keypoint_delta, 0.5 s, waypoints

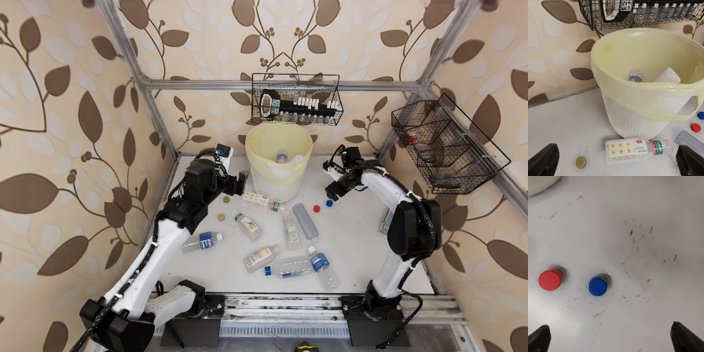R 313 758 545, -4 94 35, 80 -18 58, 94. L -102 539 466, 36 36 86, 92 1 -39, 93. Camera 883, 0 77 63, 100 0 0

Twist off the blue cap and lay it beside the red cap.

R500500500497501497504499503 L499497500506492500497493503
